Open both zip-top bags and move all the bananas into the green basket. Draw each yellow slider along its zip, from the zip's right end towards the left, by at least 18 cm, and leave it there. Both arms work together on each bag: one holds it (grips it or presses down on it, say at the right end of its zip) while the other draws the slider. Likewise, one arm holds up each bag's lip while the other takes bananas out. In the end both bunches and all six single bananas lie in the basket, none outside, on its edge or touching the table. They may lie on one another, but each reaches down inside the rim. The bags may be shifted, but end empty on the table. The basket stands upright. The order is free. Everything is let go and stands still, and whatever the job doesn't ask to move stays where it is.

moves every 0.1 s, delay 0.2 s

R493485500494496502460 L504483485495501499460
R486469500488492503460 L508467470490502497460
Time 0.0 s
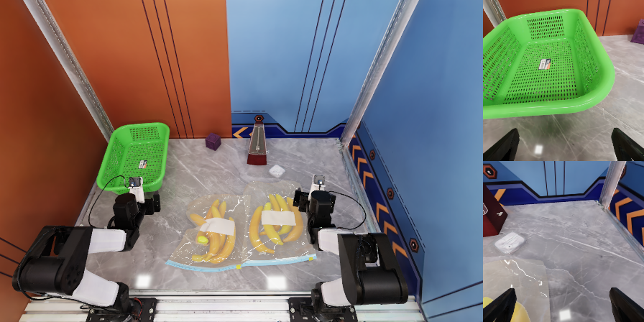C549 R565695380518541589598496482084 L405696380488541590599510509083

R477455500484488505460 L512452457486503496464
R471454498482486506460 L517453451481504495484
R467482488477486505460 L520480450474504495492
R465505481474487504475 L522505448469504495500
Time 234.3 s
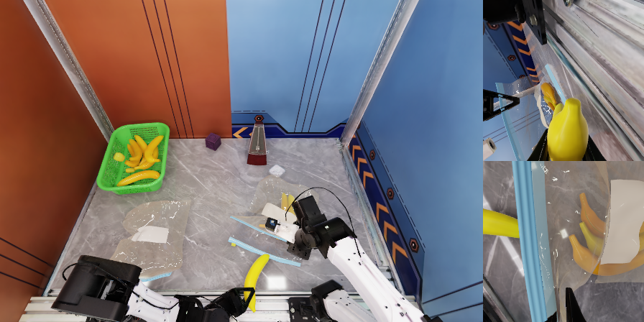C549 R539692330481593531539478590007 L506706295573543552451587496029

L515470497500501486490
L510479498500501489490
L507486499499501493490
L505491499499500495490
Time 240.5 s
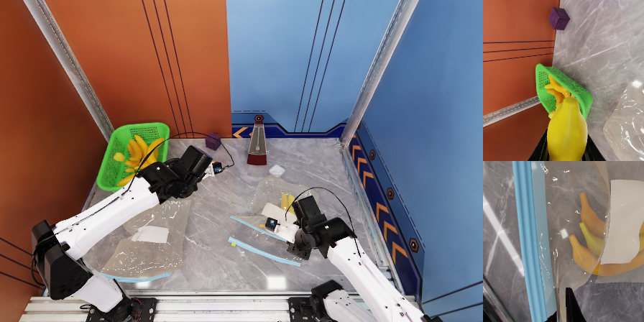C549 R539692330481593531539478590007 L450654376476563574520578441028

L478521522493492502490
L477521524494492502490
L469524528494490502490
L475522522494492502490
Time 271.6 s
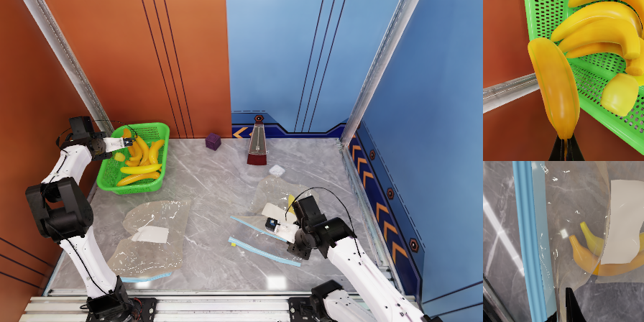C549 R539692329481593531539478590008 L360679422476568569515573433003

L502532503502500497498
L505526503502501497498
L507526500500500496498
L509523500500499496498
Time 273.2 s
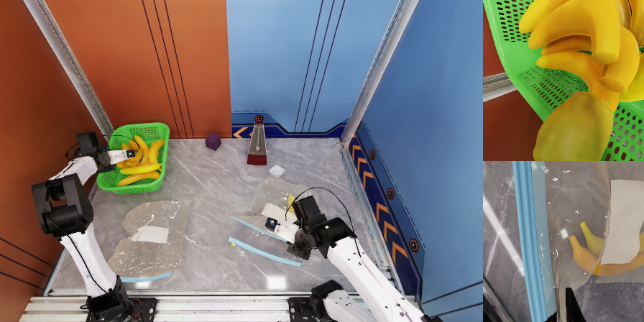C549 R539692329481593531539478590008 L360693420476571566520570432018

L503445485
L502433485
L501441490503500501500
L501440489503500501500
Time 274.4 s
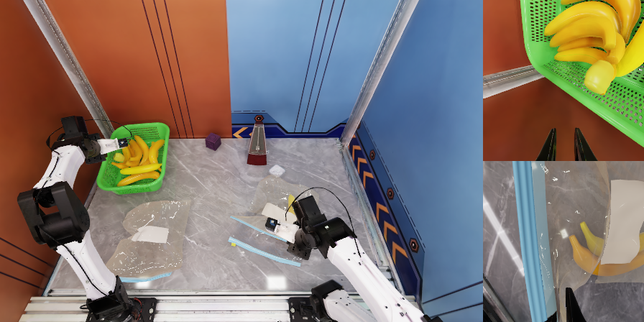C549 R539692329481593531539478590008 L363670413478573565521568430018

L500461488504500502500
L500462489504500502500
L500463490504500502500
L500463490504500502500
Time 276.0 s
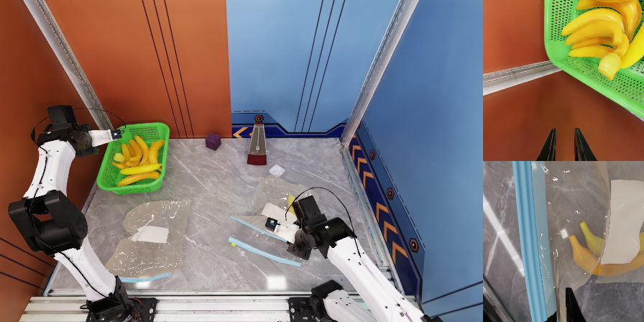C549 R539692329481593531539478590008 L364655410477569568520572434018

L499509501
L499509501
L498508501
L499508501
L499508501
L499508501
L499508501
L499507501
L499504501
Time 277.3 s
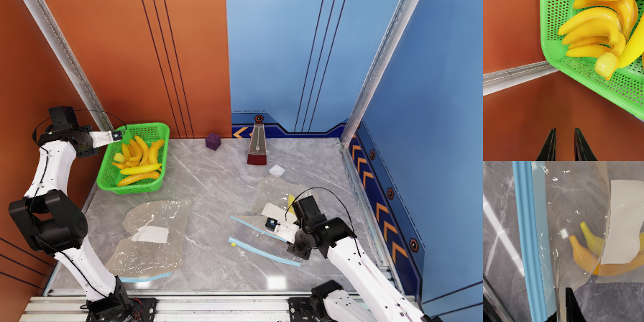C549 R539692329481593531539478590008 L364658410476570567520571432018

hold
L515499497500502499507
L530499494499504498507
L541498491498506497500
L538488491500505498500
L538480488502504498500
L538481485502504498500
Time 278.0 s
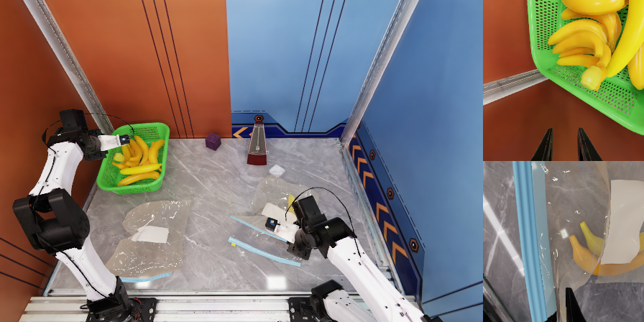C549 R539692329481593531539478590008 L373663410482574564517567428025

L544486483500504497500
L536488486500504497500
L535490485500503497500
L536491483500503497500
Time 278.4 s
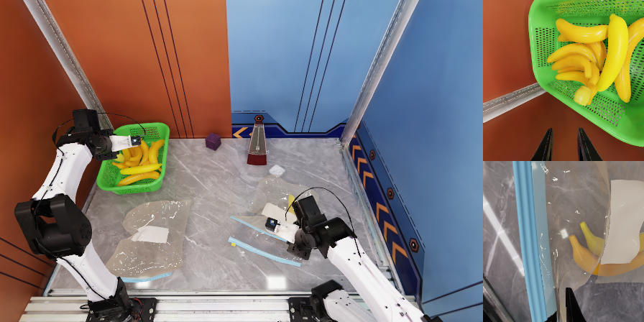C549 R539692329481593531539478590008 L387661407488575565513567427025

L542491481500504497500
L536488485501504498500
L535488484501504497500
L534490483501503497500
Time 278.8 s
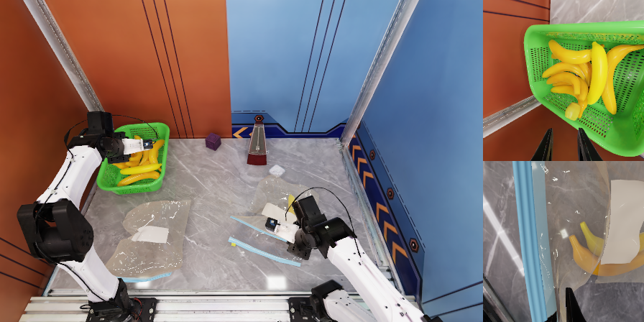C549 R539692329481593531539478590008 L398662405492576565510565425025

L540493480500504497500
L533491483501503497500
L533490483501503497500
L533491482502503497500
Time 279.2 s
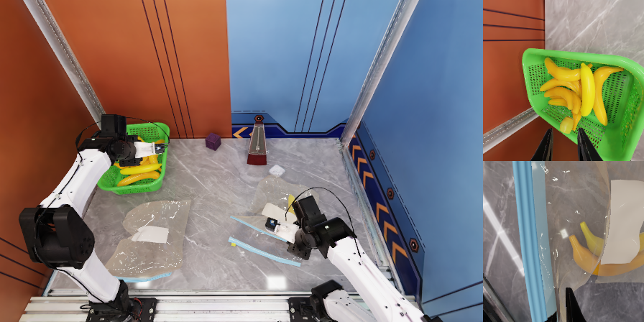C549 R539692329481593531539478590008 L411663401498577564507564423025

L538492479502504497500
L532490483502504497500
L531488484503504497500
L531488483503503497500
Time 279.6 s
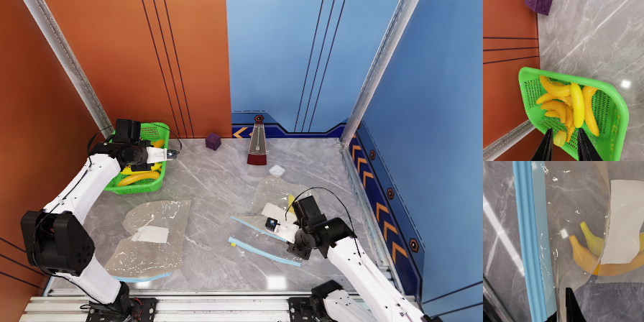C549 R539692329481593531539478590008 L422665396503578562503562422025

L537491479503504497500
L531489483503504497500
L529489483503504496500
L529489482503503496500
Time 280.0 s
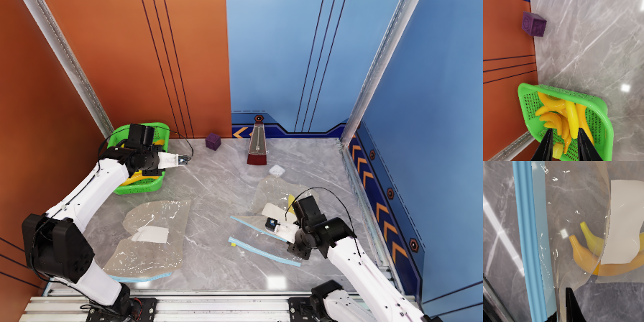C549 R539692329481593531539478590008 L434666391508578562498562422025

L535491477503504495500
L530489480503504496500
L528489480503504495500
L528489480503504495500
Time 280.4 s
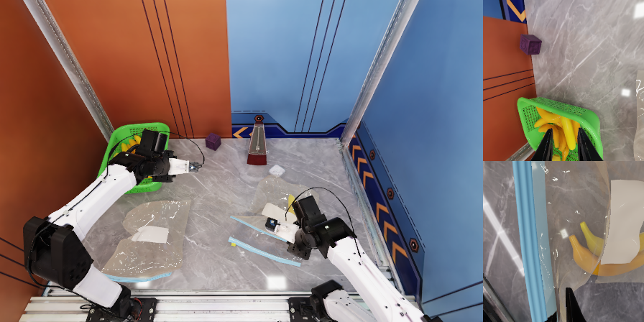C549 R539692329481593531539478590008 L444667385514578561494562421025

L533491475503505495500
L528490479503505496500
L527489478503505495500
L526489477503505495500
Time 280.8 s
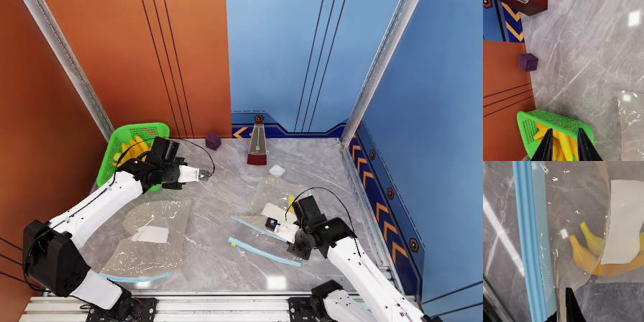C549 R539692329481593531539478590008 L454669379520578559490562422025

L530490472503506494500
L526489477503505495500
L525489476502505494500
L525490475502505494500
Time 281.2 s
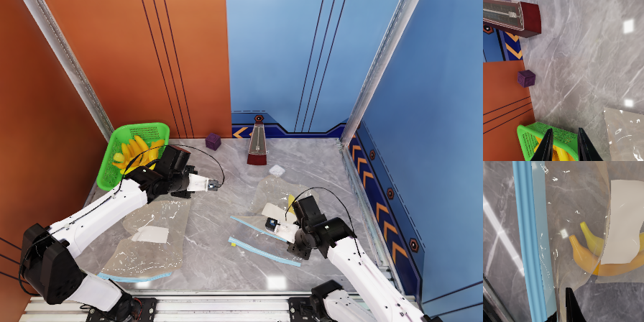C549 R539692329481593531539478590008 L464669371526578557486562423025

L529492469502506494500
L523490475502505495500
L522490476502505494500
L523491474502505494500
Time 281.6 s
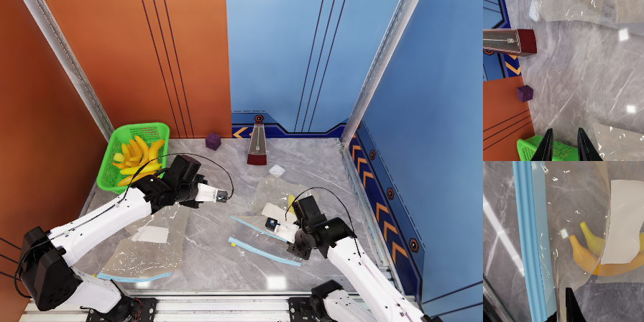C549 R539692329481593531539478590008 L473671363533577554481562424025

L527493468501507494500
L522491473501506494500
L521492475501506493500
L522493473501506493500
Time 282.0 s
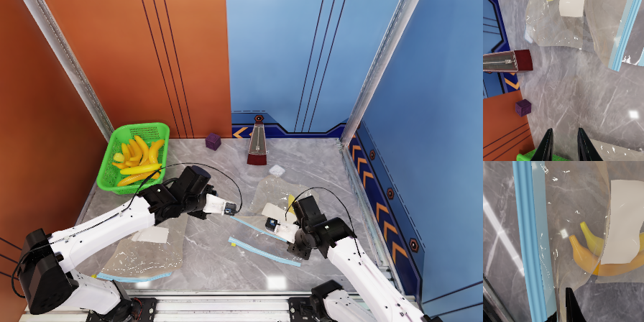C549 R539692329481593531539478590008 L481672354539577551476562425025

L527495468501508493500
L523493473502507493500
L521494475502506493500
L523496475502506492500
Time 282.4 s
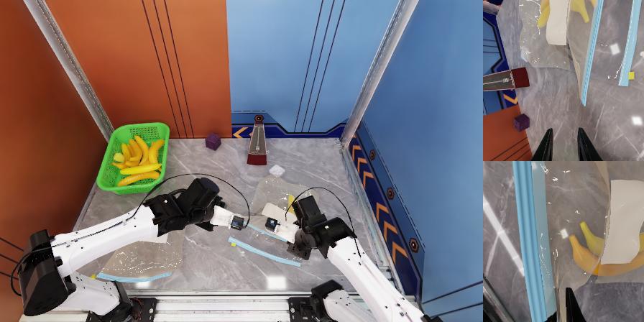C549 R539692329481593531539478590008 L488675345545576547470562427025

L528497471502507491500
L523495476502506492500
L523499481502505492500
L526505483503505491500
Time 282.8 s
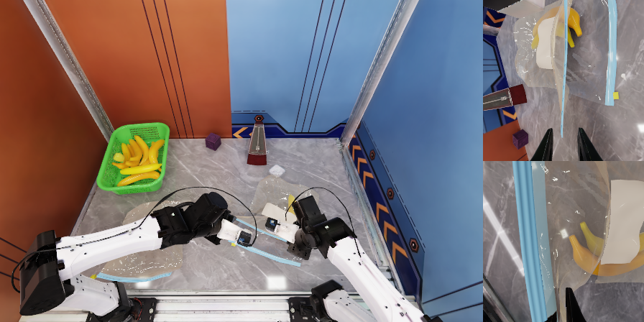C549 R539692329481593531539478590008 L495678336551574543466563430025

L531513479503506491500
L526511483502505493500
L526513491503503492500
L528514496504502490500
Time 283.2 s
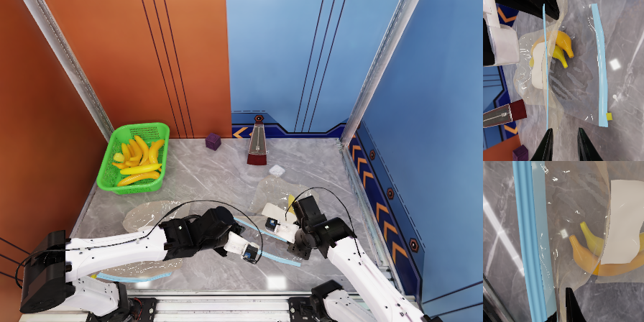C549 R539692329481593531539478590008 L502684329557572539464565434025

L531522496505503490500
L526516496504502491500
L526514503506501489500
L528511509508500487500
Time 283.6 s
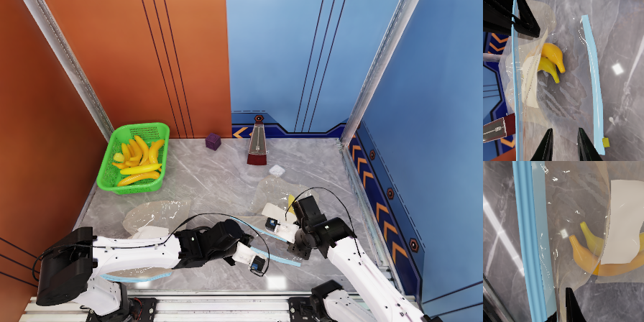C549 R539692329481593531539478590008 L509695328562568539464569437025

L530517511509500487500
L524513509508501489500
L523504511508500489500
L524494513509500488500
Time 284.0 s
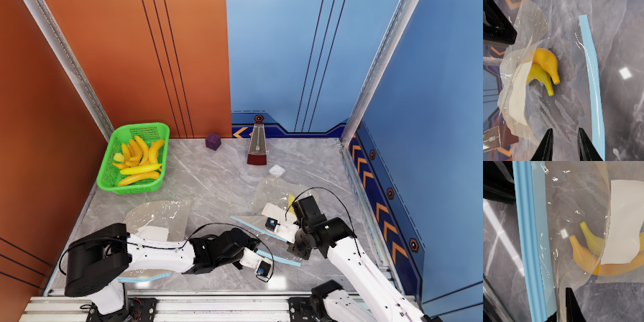C549 R539692329481593531539478590008 L514704330565563542468573440025

L523494514508500488500
L520495514507500490500
L518493512507499491500
L517490511506499492500
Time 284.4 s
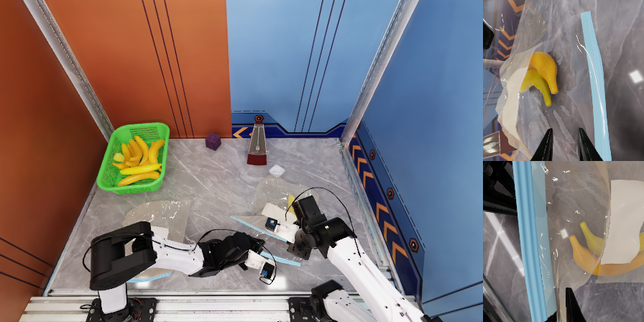C549 R539692329481593531539478590008 L519709332569556545472578444025

L516488511506499492500
L516488511505499492500
L515488511505499493500
L514490511505499493500
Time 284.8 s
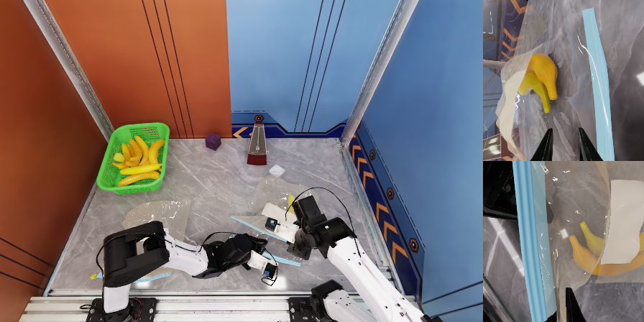C549 R539692329481593531539478590008 L521710334571552547475581447025

L512489510504499494500
L510488509503499495500
L509487508503499495500
L508486508503499496500
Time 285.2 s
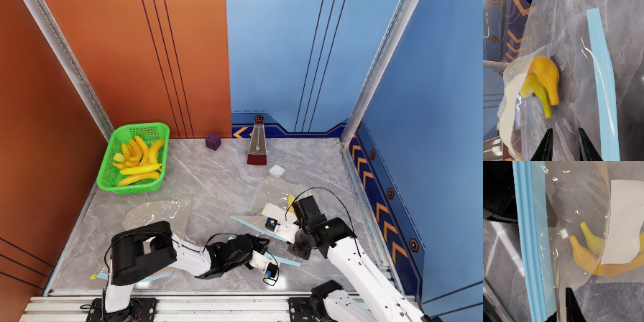C549 R539692329481593531539478590008 L522711334572550548477582448025

L507488508502499496500
L507489507502499497500
L506491506502499497500
L503495504
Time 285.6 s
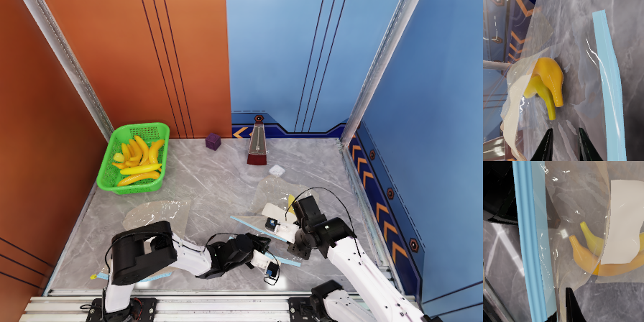C549 R539692329481593531539478590008 L524708336573548549479584449025

L500499502
hold
hold
hold
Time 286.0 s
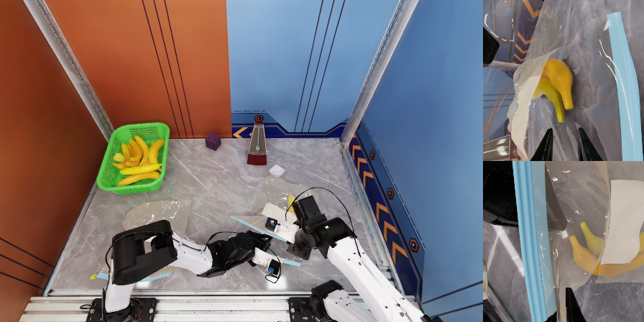C549 R539692329481593531539478590008 L524708337573546550480584450025

hold
L508505504498501500500
L514509507
L514509507498501499500
L512510505
L512508503
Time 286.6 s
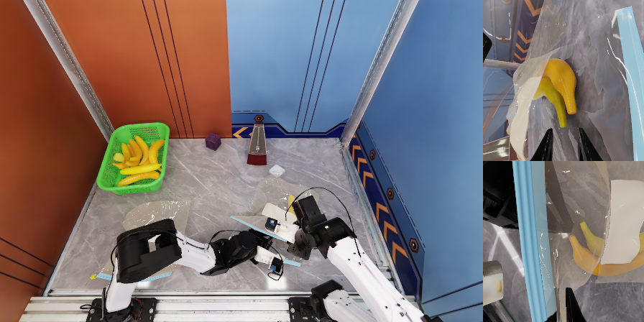C549 R539692329481593531539478590008 L527709339573546551481585450025

L514505504
L513504503
L510504502
L509505501
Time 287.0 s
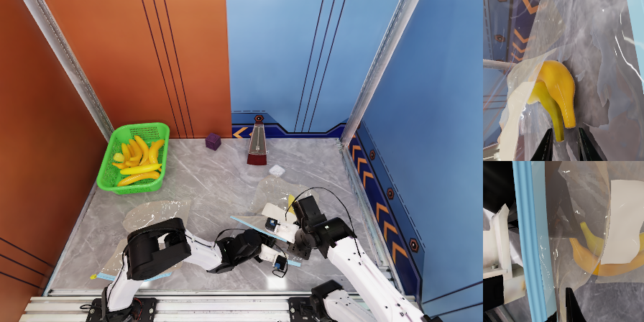C549 R539692329481593531539478590008 L531712342573546550481584450025

L507505501
L507505501
L508505501
L506504500
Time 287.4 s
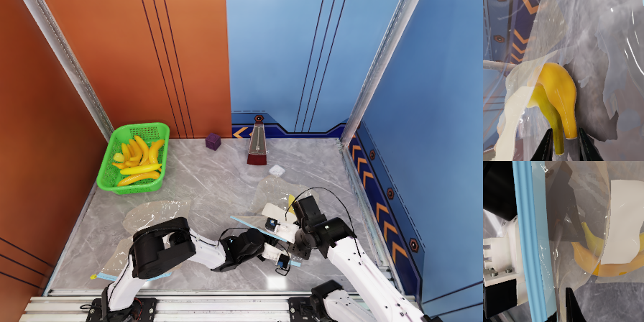C549 R539692329481593531539478590008 L533713343573546550482584450025

L504503499498501500475
L501503497498501501475
L501503497498501501489
L501503497498501501491
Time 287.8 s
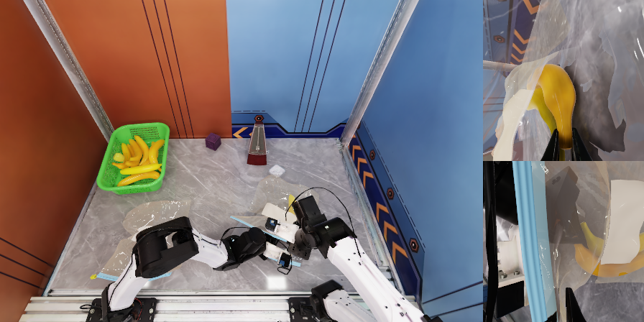C549 R539692329481593531539478590008 L534713344573545551482585450010

L501503497498501501491
L501503497498501501491
L500504497
L500503497
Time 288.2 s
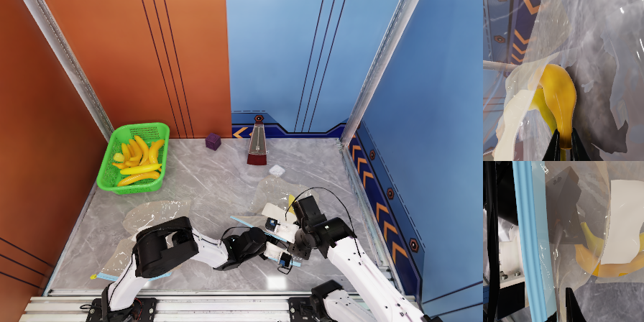C549 R539692329481593531539478590008 L534713344573546550482585450010

L500503497
L500504497
L499503497
L499503497
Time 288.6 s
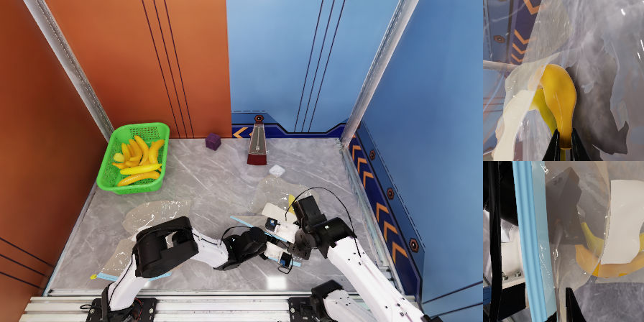C549 R539692329481593531539478590008 L535713344573546550482584449010

L499503498
L499503497
L499503498
L499503498
L499503498
L499503498
L499503498
L499503498
L499503498
L499503498
L499503498
L499503498
L499503499
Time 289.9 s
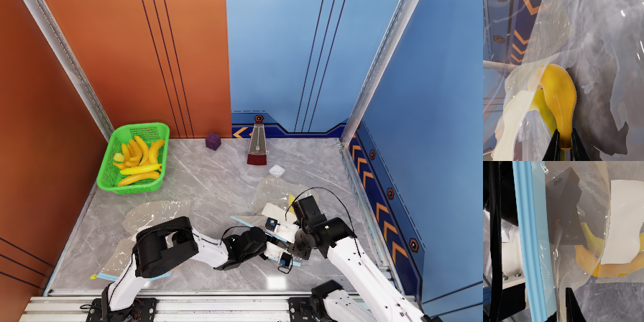C549 R539692329481593531539478590008 L535713344574546550482584449010

L499503499
L499503499
L493502495499504502491
L488500491499507503491
L482499484499511504491
L479496480499514505491
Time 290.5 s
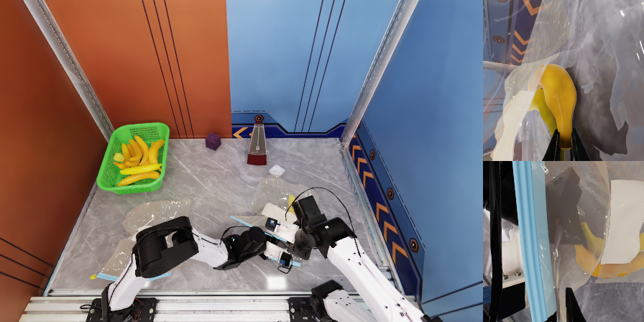C549 R539692329481593531539478590008 L533713343575546547481584449010

L475496478500515506491
L473496476500516506491
L469495473500517505491
L466495470500518505491
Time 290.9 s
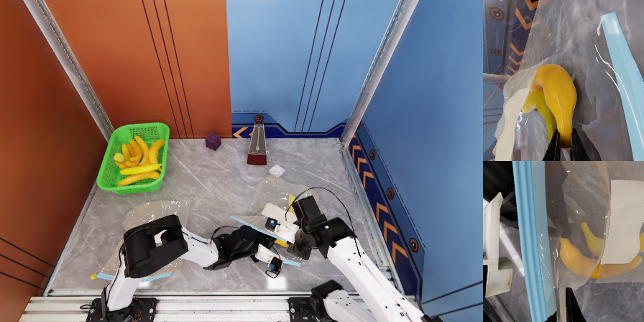C549 R539692329481593531539478590008 L527712337579549536472582451010

L475496478501513504491
L476496477501511503491
L474497474501509502491
L472496473501508501491
